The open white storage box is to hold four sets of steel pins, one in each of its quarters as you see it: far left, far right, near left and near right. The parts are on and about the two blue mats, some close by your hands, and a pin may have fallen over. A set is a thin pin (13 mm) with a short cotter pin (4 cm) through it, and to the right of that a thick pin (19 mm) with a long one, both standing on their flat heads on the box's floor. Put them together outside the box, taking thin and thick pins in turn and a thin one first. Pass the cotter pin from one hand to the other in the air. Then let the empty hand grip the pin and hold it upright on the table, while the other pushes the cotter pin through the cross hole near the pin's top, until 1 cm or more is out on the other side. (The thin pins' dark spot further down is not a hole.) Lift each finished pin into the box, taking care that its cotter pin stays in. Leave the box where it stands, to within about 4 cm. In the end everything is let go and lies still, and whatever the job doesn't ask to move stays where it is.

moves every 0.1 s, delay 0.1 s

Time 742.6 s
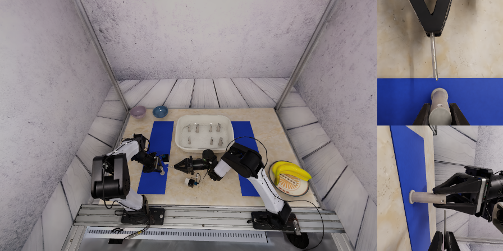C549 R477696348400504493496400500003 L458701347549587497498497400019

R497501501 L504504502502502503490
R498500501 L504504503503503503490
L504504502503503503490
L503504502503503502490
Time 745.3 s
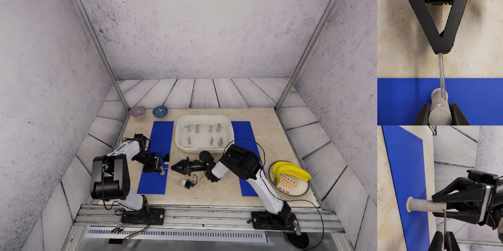C549 R473696347400504494496400500003 L458701347548588497499497400019

R500502502 L503504501502503501490
R500502502 L503504501502503501490
L503504501502503501490
L503504501502503501490
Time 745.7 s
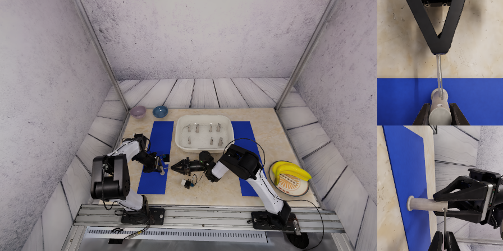C549 R473697347400504495496400501003 L458701347548588497499497400019

L503504501502503501490
L503504501502503501490
L503504501502503501490
L503504501502503501490
L504504501501503503490
L504504501501503504490
L505504502501502506490
L505504502501502508490
L506504502501502510490
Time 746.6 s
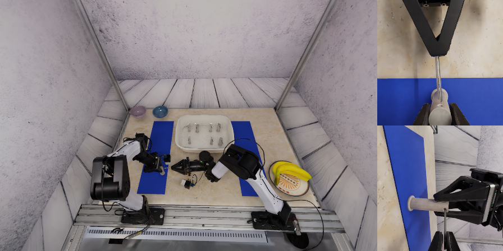C549 R473697347400504495496400501003 L458701347544590497498498400019

L507505502501502512490
L506505502501501509490
L504505502500500505490
L503505502
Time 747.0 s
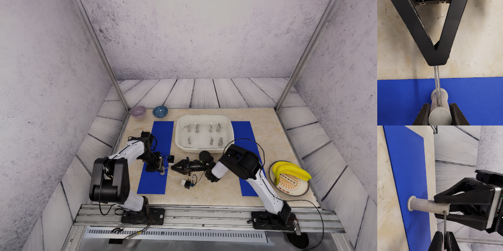C549 R473697347400504495496400501003 L459701347535594497496498400019

L503505501
L503505501
L503505502
L503505501
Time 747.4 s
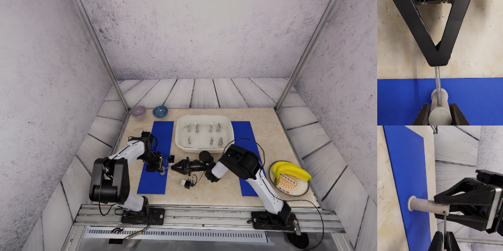C549 R473697347400504495495400501003 L460701347535594497498498400019

L503505501
L503505501
L503505502
L503505501
L503505501
L502505502
R498499500 L503505501
R495499499 L503505501
R493500500 L501505501500502497490
R491500499 L500505501501502493490
R488499499 L498505501501502489490
R486500499 L498504501501502486490
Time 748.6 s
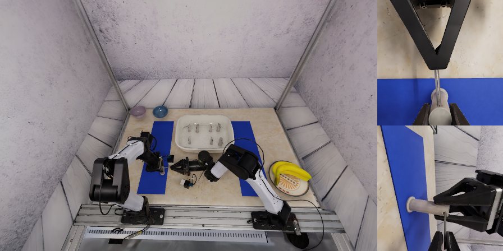C549 R471697348400504494496400501003 L459701347538593497498497400019

R484500499 L499504501501503488490
R484500499 L501504501502504491490
R488500499 L501504501503504495490
R490500499 L502504501503504497490
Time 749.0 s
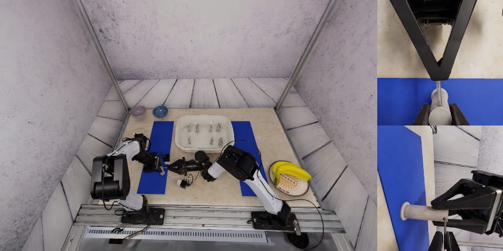C549 R467697347400504494496400501003 L458701347548588497499497400019

R491500499 L502504502502503498490
R490500499 L502504502502503499490
R492500499 L502503503502502499490
R492500499 L502504502502502499490
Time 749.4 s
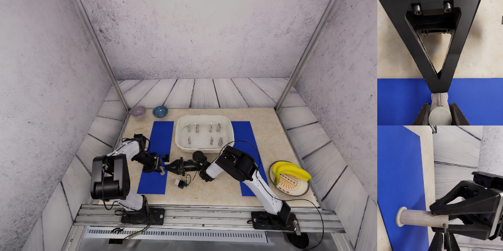C549 R464697347400504494496400501003 L458701347548587497498498400019

R491500499 L502504502502502499490
R492500500 L502503502502502499490
R495500500 L502504502502502499490
R498500500 L502504503502502499490
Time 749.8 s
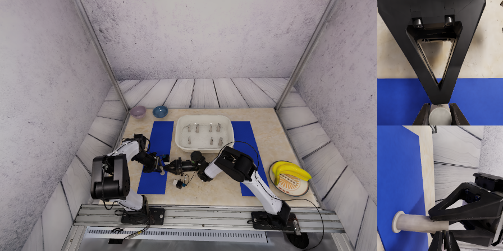C549 R462697347400504494496400501003 L458701347548587497498498400019

L502504502502502499490
L502504502
L502504502
L502504502
L502504502
L502503502502502499490
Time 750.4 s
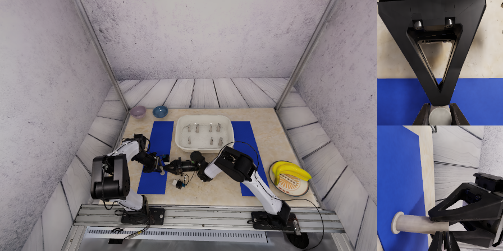C549 R462697347400504495495400501003 L458701347548587497498498400019

L502503502
L502504502502502499490
L502504502502502499490
L502504502502502499490
L502503502502502499490
R500500500500500500515 L502504502
R499499500500500500515 L502504502502502499490
R500500500500500500512 L502504502502502499490
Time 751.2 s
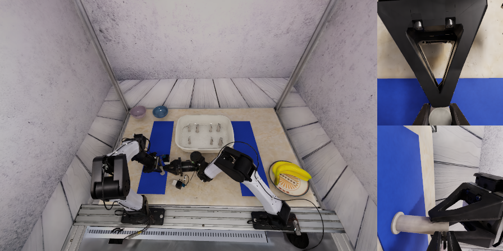C549 R462697347400505495495400501010 L458701347548587497498498400019

L502504502
L502504502
L502503502
R502499499500500500507 L502503502
R503499499500500500507 L502504502
R505500499500500501508 L502504502502502499490
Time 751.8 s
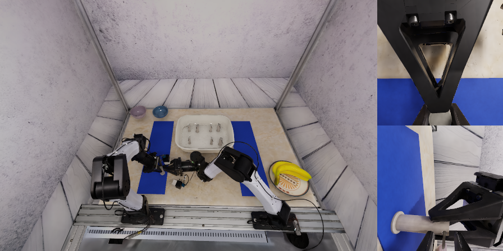C549 R462697347400505496495400501021 L458701347548587497498498400019

R508500499 L502504502502502499490
R511500499 L502504502
R514500499 L502504502
R516498499 L502504502
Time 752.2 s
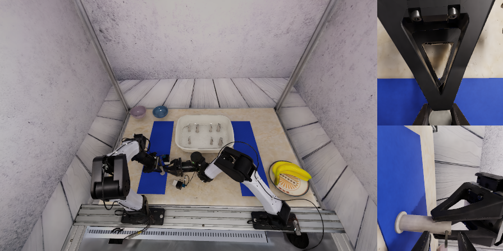C549 R463698347400505495495400502027 L458701347548587497498498400019

R518495501 L502504502
R524492502 L502503502
R529489500502498503500 L502504502
R536480498503501503492 L501498502
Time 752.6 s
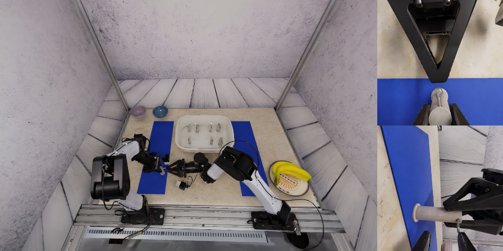C549 R468701347400507497493400503027 L458701347548587497498498400019

R541474496502504503492 L501492501
R538471495503504503495 L500488500502502499490
R537465496504506505494 L510480503502497495490
R538463498505507505494 L521471506502493491490
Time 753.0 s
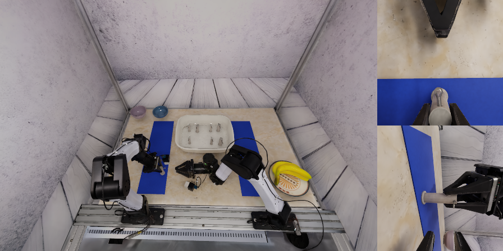C549 R479699346400508501492400505018 L458701347548587497497498400019

R536466498505507505500 L525467508502491489490
R537465500505508505500 L531461511503488486490
R538466500505509505500 L534459514503485485490
R536469499504509504500 L532460516503486486490
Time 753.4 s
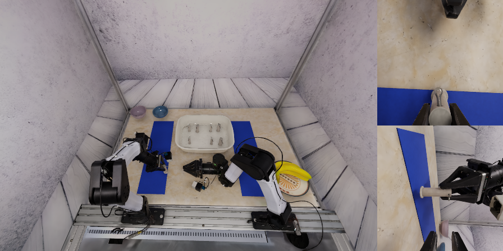C549 R491692345401508507493400505014 L464696348554584501505498400019

R537468499504509504500 L534459520504484486490
R539469499504509504500 L535458523505483486490
R538473499504509503500 L533459524506484487490
R525478500504506503500 L534457527507484487490
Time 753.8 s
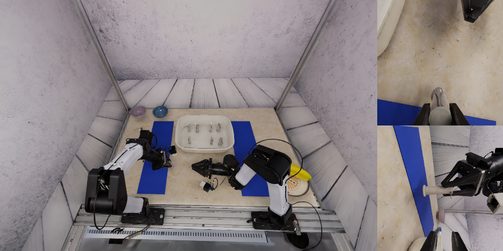C549 R502686344402507516494400504014 L473688350561579508518496402019

R512485500503503503500 L534457530507482487490
R506491500503502502500 L533458530508484488490
R505494500502501502500 L532456535509482489490
R505493500502501502500 L531455540510481491490
